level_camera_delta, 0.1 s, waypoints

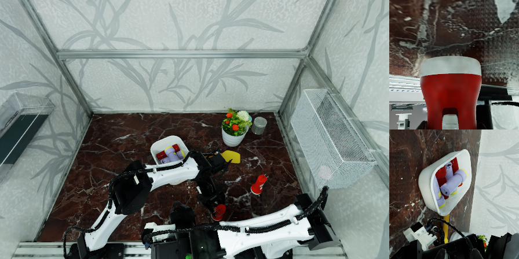R -58 643 216, -31 50 81, -10 -86 49, 19. L 87 809 259, 40 72 -57, 84 -3 55, 38. Camera 880, 0 77 64, 100 1 0

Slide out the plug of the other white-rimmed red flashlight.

R499499500501501499501 L497519500497500503462
